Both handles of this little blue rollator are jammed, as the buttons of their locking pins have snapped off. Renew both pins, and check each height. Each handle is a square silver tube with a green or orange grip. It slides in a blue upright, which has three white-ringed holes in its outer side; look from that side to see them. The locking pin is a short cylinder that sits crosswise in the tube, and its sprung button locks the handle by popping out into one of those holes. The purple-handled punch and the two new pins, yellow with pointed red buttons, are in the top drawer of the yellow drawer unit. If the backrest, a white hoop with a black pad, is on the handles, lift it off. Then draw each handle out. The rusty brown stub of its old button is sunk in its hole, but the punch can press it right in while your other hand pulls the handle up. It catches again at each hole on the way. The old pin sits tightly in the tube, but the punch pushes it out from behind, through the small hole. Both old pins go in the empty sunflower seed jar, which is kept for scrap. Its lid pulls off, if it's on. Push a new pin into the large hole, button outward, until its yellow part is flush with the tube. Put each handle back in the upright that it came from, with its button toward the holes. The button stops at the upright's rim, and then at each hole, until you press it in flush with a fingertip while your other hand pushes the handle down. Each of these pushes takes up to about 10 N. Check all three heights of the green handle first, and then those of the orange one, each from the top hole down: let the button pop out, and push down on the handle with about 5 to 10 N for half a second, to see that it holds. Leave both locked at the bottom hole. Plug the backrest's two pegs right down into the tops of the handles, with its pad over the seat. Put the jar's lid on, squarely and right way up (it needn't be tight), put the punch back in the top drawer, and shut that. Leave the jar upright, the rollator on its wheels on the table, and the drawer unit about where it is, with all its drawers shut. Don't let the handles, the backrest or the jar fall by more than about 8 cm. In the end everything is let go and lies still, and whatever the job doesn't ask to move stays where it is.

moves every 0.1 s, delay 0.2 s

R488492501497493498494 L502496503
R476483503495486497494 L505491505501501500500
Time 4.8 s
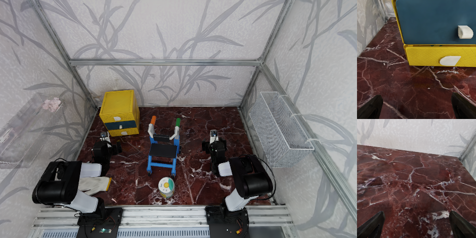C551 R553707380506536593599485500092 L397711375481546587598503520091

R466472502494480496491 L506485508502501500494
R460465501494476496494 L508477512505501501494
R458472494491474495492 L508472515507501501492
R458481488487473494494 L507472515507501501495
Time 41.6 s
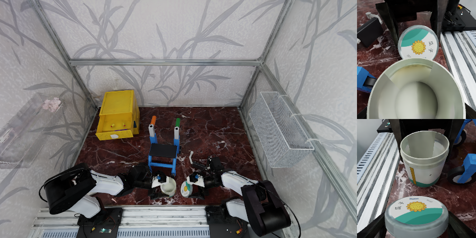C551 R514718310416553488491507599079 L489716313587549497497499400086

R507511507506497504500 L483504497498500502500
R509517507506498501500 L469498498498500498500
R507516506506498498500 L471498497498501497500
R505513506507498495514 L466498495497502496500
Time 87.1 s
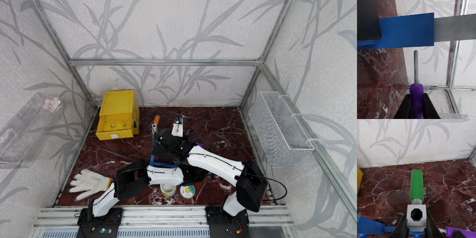C551 R502669368513543589599498487022 L521690361495511599506401512016

R502504500 L492502503
R502504500 L494502503
R502504500 L496502503
R502504500 L497503504
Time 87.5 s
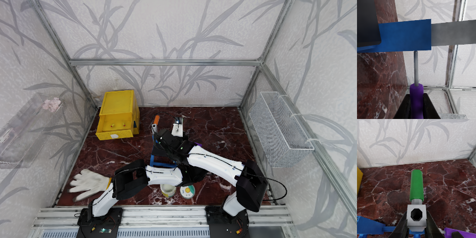C551 R502669368513543589599498487022 L520690361495511599505401511016

R502504500 L497503504
R502504500 L497503503
R502504500 L497503503
R502504500 L497503503
R502504500 L497502503
R502504500 L497501502
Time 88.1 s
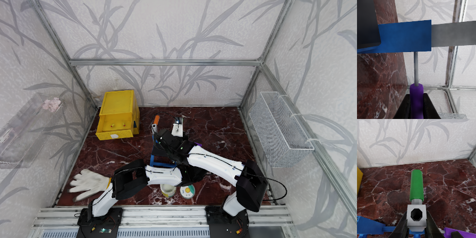C551 R502669368513543589599498487022 L520690361496511599506401512016

R502504500 L497501502
R502504500 L497501501
R502504500 L497501501
R502504500 L497501501
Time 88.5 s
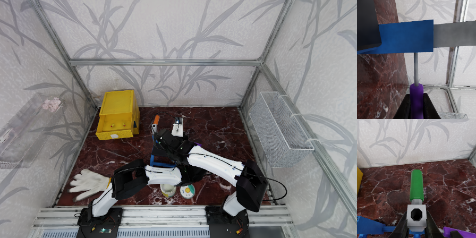C551 R502669368513543589599498487022 L520690361497512599506401512016

R502504500 L497501501
R502504500 L498501501
R502504500 L498501501
R502504500 L498500501
R502504500 L498501501
R502504500 L498500501
R502504500 L496501502
R502504500 L495501503
R502504500 L496501502
R502504500 L497500501
R502504500 L498499501
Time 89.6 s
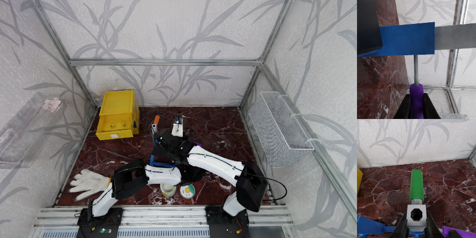C551 R502669368513543589599498487022 L519691362497512599506401512016

R502504500 L498499501
R502504500 L498499501
R502504500 L498499501
R502504500 L498499501
R502504500 L498499501
R502504500 L498499501
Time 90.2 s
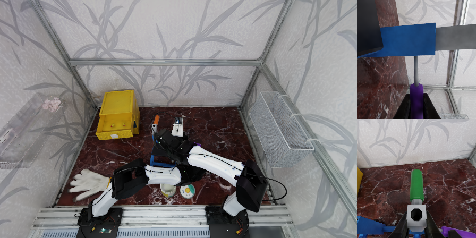C551 R502669368513543589599498487022 L519691362497512599506401512016

R502504500 L498499501
R502504500
R502504500
R502504500
R503502500 L499499500
R504499500500502500490
R504497500
R504496500500502501490 L500499500
R504494500
R504492501501502501490 L500498500
R504491501501503502490 L501498499
R504490501501503502490
R504490501501503502490
R504491501501502502490
R504491501501502502490 L501498500
R504491501501502502490 L501498500
R504491501502502502490 L501498500
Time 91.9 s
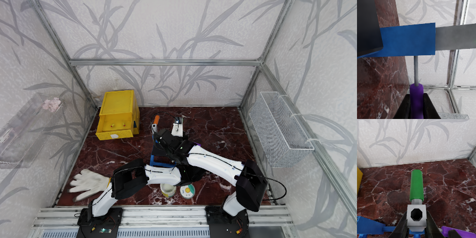C551 R502669368513544589599498487022 L519691362497512599507401512016

R504491501502502502490 L501498500
R503491501502502502490
R503491500
R502491500
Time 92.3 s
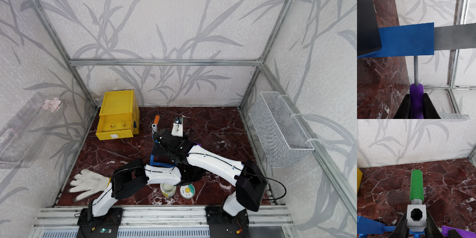C551 R502669368513544589599498486022 L519691362497512599507401512016

R502491500
R502491501502501501490
R502492501502501501490
R502492501503501501490 L500502499
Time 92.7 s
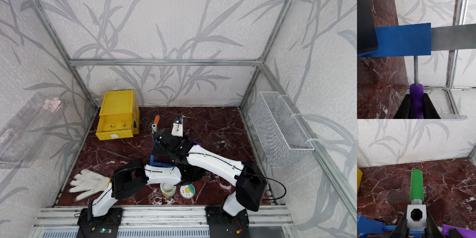C551 R502669368513545588599499486022 L519690362496512599506401512016

R502492501503501501490 L500502499
R502492501503501501490 L500502499
R502492501503501501490 L500502499
R502493501503501501490
R502493501503501501490
R502493501502501501490
R502493500 L500502499
R501493500 L500502499
